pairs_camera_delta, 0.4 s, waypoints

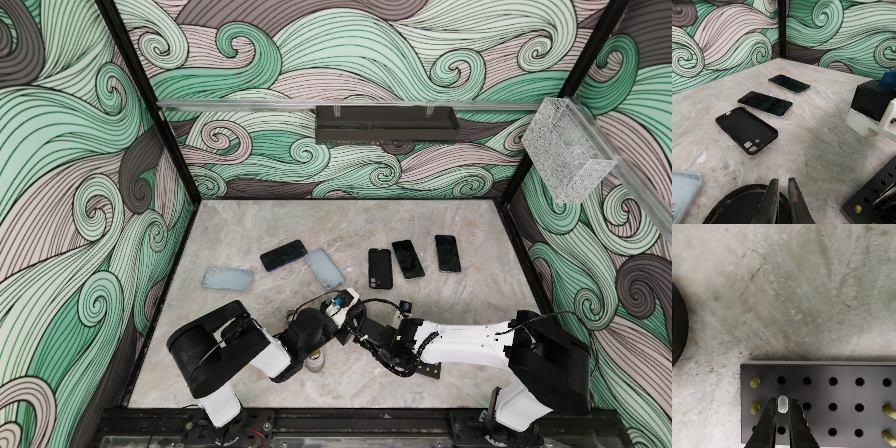R 148 320 873, 8 28 96, 95 26 -15, 10. L 56 211 857, 74 -35 57, 64 60 -48, 9. Camera 908, 0 -64 -77

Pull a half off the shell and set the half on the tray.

R: position x=+11 y=+1 z=+2 rotation rx=+1.3 ry=+2.5 rz=-1.4 grip=-2 | L: position x=+0 y=+0 z=+0 rotation rx=+0.0 ry=+0.0 rz=+0.1 grip=-2
